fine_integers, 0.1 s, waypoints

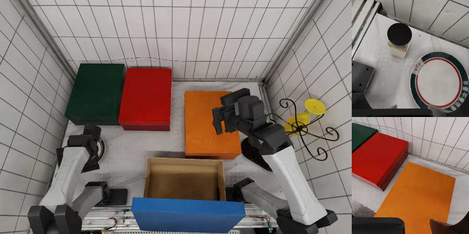R 244 -197 286, 70 31 -65, 40 -92 0, 74. L 144 356 92, -5 50 -86, 94 32 13, 56. Camera -87 -1 959, 46 -2 -89, -1 -100 1
24449,-19700,28593,-26433,-5491,-12255,7400,14378,35567,9194,-15610,-22579,-5666,5568

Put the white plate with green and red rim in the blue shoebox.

24421,-19718,28539,-26511,-5386,-12240,7400,14711,36144,7813,-15869,-22435,-5973,5557
